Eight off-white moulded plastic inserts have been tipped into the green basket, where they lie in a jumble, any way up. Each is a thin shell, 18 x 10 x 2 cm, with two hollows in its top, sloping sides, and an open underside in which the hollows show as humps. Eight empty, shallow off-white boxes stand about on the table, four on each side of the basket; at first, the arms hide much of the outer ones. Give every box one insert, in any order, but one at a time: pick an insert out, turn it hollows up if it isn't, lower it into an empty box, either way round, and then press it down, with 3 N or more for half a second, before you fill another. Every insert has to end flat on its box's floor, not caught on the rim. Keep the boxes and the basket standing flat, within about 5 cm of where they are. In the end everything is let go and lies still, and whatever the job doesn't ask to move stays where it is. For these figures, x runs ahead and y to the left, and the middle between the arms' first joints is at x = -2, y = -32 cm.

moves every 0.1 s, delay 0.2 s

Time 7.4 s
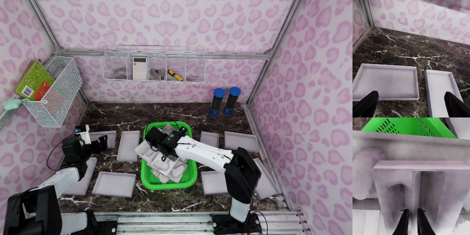C550 R495685352503587548582526449009 L402685368503541591598482505091

R501499500500500500492
R501499500500500500492
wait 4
R501494500500501501492
R502488499
R505475497499502504492
R508463495499503505492
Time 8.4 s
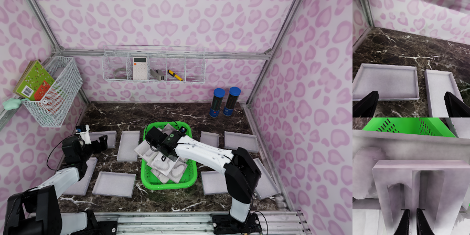C550 R495685352503588548582526449008 L402685368503541591598482505091

R513447493498505508492
R517438490497506510492
R532438485493509512492
R545442480490511513492
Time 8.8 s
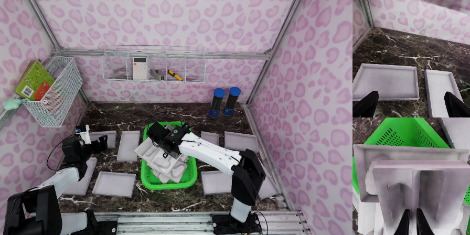C550 R498673351500588548578530445008 L402685368503541591598482505091

R561460477487514513492
R569474475486515513492
R572494472485515512493
R570509470485514511493
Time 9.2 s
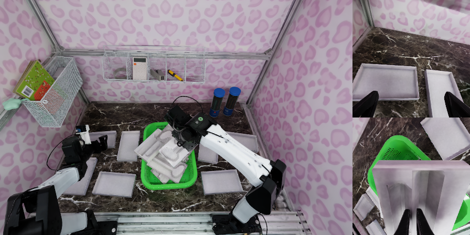C550 R516656349494590543563537432008 L402685368503541591598482505091

R563522472485513511493
R557526476487512511493
R550534478489511511493
R544540480491511511493
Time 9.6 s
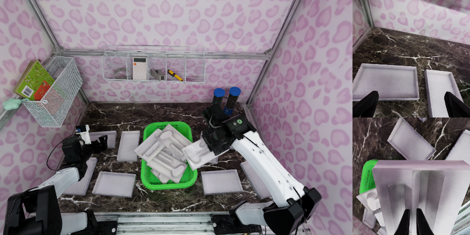C550 R543661341494595531541531414008 L402685368503541591598482505091

R532550482492511511493
R524556486494511511493
R513557491496510510493
R507554496498509509493
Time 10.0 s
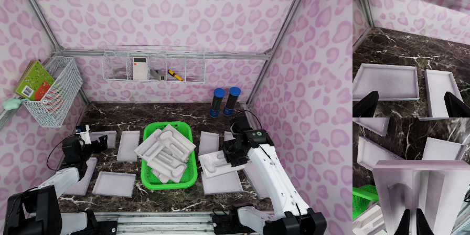C550 R559678332491598519521521404008 L402685368503541591598482505091

R501544502501507508493
R501537504502508507493
R500525506503506506493
R499518506503506505493
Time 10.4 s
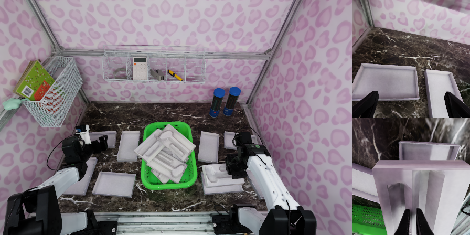C550 R562697327487598513510515402008 L402685368503541591598482505091

R498509508503503504493
R497503507503502503493
R497500506502501503493
R496500504
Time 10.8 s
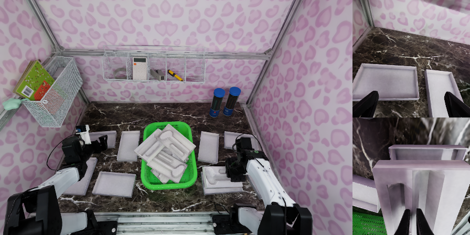C550 R563701328486598516505517402008 L402685368503541591598482505091

R496500502
R497500501
R497500501
R498500501
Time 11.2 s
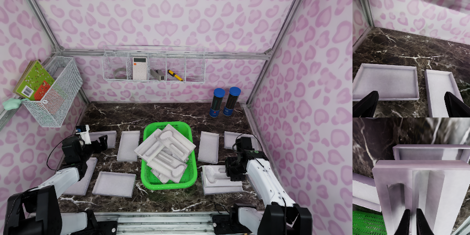C550 R563701328485597517505518402008 L402685368503541591598482505091

hold
hold
hold
hold
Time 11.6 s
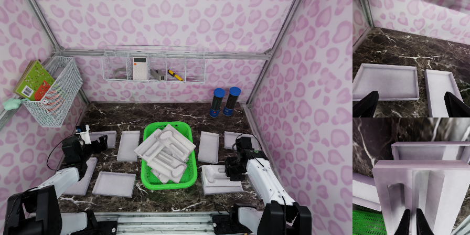C550 R562701328483597516504517402008 L402685368503541591598482505091

R501504502501500499493
R501510503503500499493
R502514500502500498493
R504515497500500497493
R505511498500500496493
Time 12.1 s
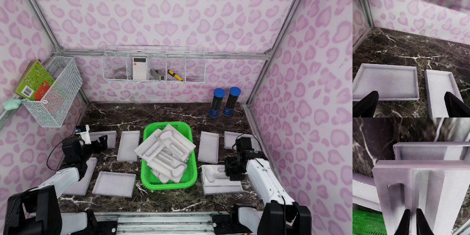C550 R562704329483597517504518402008 L402685368503541591598482505091

R506510499501500496493
R505508498500500496493
R506508496499500495493
R508506496499500494493
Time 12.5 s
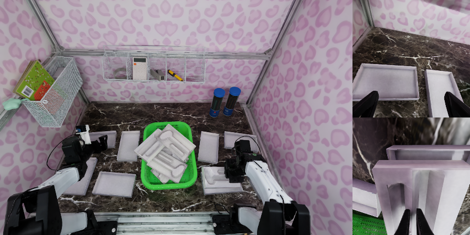C550 R563706328485597518504518402008 L402685368503541591598482505091

R509508493498499494493
R508507494498499494493
R506505495498499495493
R505503497499499496493
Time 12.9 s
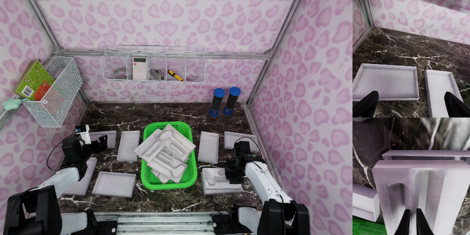C550 R564708327488598517504517402008 L402685368503541591598482505091

R504503497499499497493
R503503497499499497493
R503503497
R502502497
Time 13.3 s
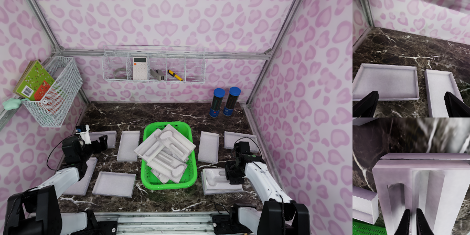C550 R565708327489598517504517402008 L402685368503541591598482505091

R502501498
hold
hold
hold
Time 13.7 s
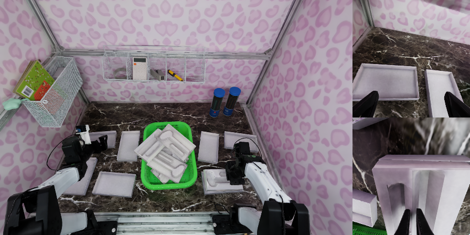C550 R565708327491598516504516401008 L402685368503541591598482505091

hold
R501501499
R502503498500500499493
R502505498
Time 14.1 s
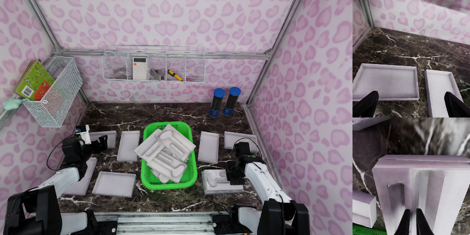C550 R566709326491598516505516401008 L402685368503541591598482505091

R502507499
R501506501502499499493
R501506501
R500507501497499498493
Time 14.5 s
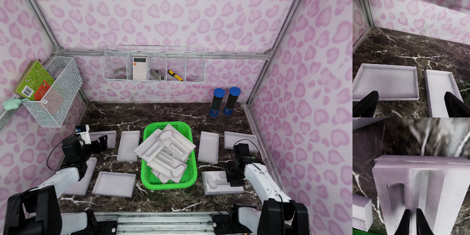C550 R566711325492599515506515401008 L402685368503541591598482505091

R499509501493499497493
R499508501493500496493
R499505504494501496500
R498508503493501495500
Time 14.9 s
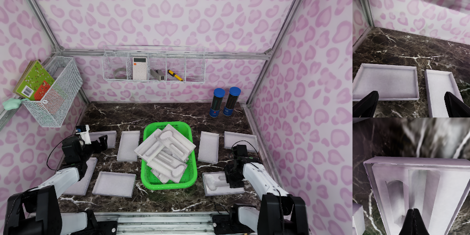C550 R566713324495600508508509401000 L402685368503541591598482505091

R498508503493502496500
R497509506494502496500
R496511508494502496500
R496512507496502497500
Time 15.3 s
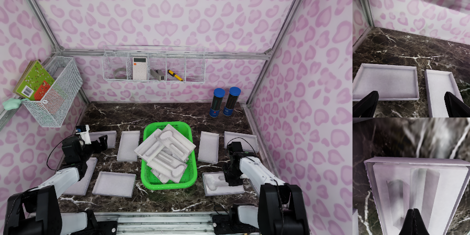C550 R566714324501600501510501400000 L402685368503541591598482505091

R497510508
R497511508502503501500
R496512507502503501500
R496512507502503501500
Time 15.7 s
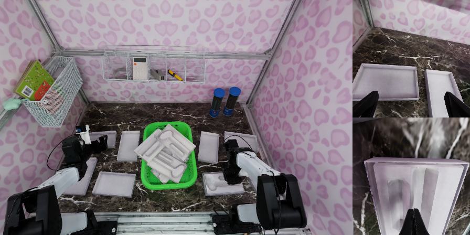C550 R566714324504600495510495401000 L402685368503541591598482505091

R497512507502503502500
R497512507502503502500
R496512507502502502500
R496512507502502502500
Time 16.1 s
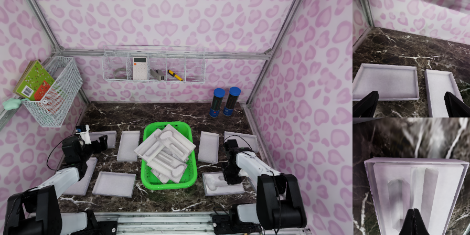C550 R566713324505600495510495401000 L402685368503541591598482505091

R496512507502502502500
R496511507502502502500
R496511507502502502500
R497511507502502502500
R497512507502502502500
R496512507502502502500
R496512507502502502500
R496511507502502502500
R496511507502502502500
R496512507502502502500
R497512507502502502500
R497512507502502502500
R496511507502502502500
R496511507502502502500
R497512507502502502500
R496512507502502502500
R496512507502502502500
R496511507502502502500
R497511507502502502500
R499501504500501501500
R501491501498500499500
R500481501497500499500
R500471502496500499500
R496467505497494499525
R491469504498487499525
R485471506499478498517
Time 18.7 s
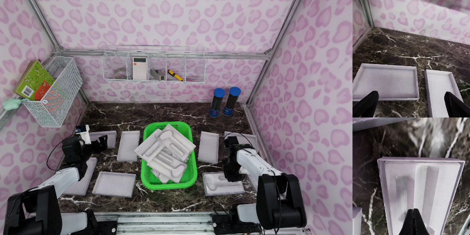C550 R566707327505600496511495401007 L402685368503541591598482505091

R482471509500472498500
R480469514501469498500
R480469516502467498500
R479470516501466498500
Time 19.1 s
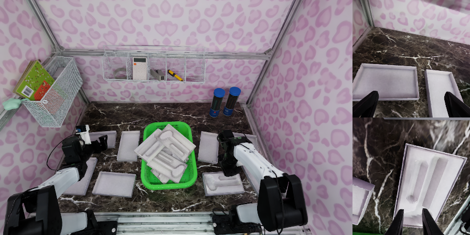C550 R560699331507600500536497407024 L402685368503541591598482505091

R479472515501466497500
R478473516501465497500
R478474516501465497500
R478474517502465497500
